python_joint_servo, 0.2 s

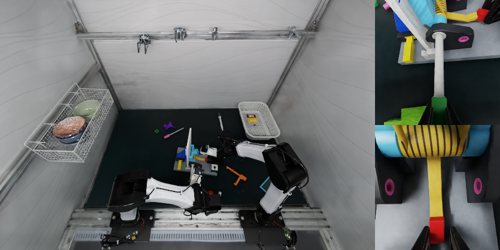R joints 25 100 52 -20 -29 -51, 293 -81 39, 10 59 -80, 99 -16 1, 22. L joints -87 100 60 -53 -46 -73, 140 28 78, 72 9 -69, -13 -96 -25, 16. Camera -134 37 862, 65 1 -76, 0 -100 -1
right.servo_j([0.438, 1.747, 0.907, -0.350, -0.515, -0.883])
right.gripper.move(0.022)
left.servo_j([-1.511, 1.747, 1.054, -0.922, -0.800, -1.281])
left.gripper.move(0.016)

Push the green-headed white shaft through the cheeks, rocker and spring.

right.servo_j([0.380, 1.657, 0.932, -0.510, -0.556, -0.961])
right.gripper.move(0.020)
left.servo_j([-1.511, 1.747, 1.055, -0.924, -0.799, -1.281])
left.gripper.move(0.000)
